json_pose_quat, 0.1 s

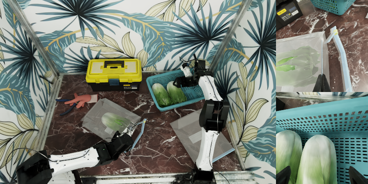R 557 -298 116, 44 38 -81, 28 -92 -28, 93. L 229 39 117, 72 -33 -61, -55 -81 -20, 1. Camera -97 2 996, 56 -2 -83, -3 -100 1
{"right": {"position": [0.557, -0.298, 0.116], "rotation": [0.175, -0.946, -0.102, -0.253], "gripper": 0.093}, "left": {"position": [0.229, 0.039, 0.117], "rotation": [0.037, 0.845, -0.304, 0.438], "gripper": 0.001}}

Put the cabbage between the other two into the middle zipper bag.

{"right": {"position": [0.556, -0.297, 0.116], "rotation": [0.171, -0.945, -0.093, -0.261], "gripper": 0.094}, "left": {"rotation": [0.036, 0.846, -0.303, 0.437], "gripper": 0.000}}
